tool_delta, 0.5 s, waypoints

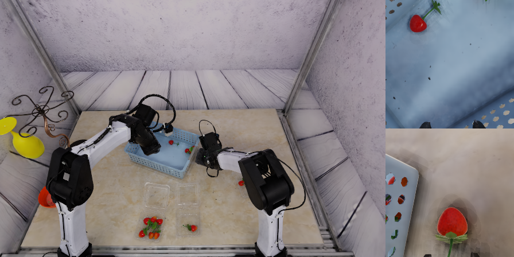R 45 848 551, -21 83 52, 93 33 -16, 27. L -167 762 554, 22 94 28, 52 13 -84, 31. Camera 874, -1 75 66, 100 1 0

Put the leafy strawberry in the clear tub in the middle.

R498501497500498499473 L530471530495521531501
